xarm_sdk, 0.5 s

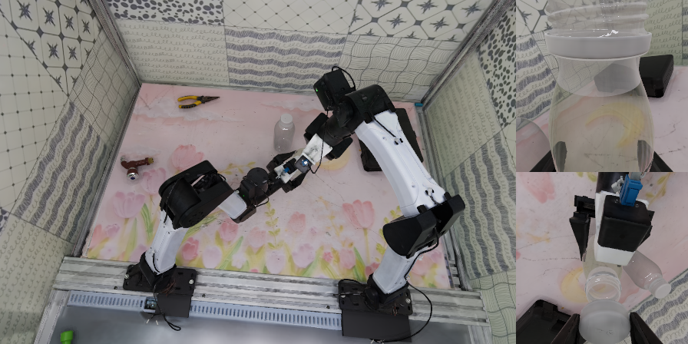R 335 -101 253, 20 18 -96, 56 78 27, 39. L 361 -75 123, 69 -72 -2, -70 -66 -28, 58. Camera -98 26 920, 46 3 -89, 8 -100 1
right.set_servo_cartesian([335.1, -101.1, 252.8, 164.4, 3.2, 143.6])
right.set_gripper_position(388)
left.set_servo_cartesian([361.0, -74.9, 122.6, -94.2, -73.7, -132.1])
left.set_gripper_position(578)

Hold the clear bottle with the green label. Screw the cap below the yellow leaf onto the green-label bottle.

right.set_servo_cartesian([335.8, -98.2, 234.6, 165.2, 4.3, 143.1])
right.set_gripper_position(336)
left.set_servo_cartesian([362.8, -72.9, 122.6, -94.3, -74.0, -131.7])
left.set_gripper_position(178)
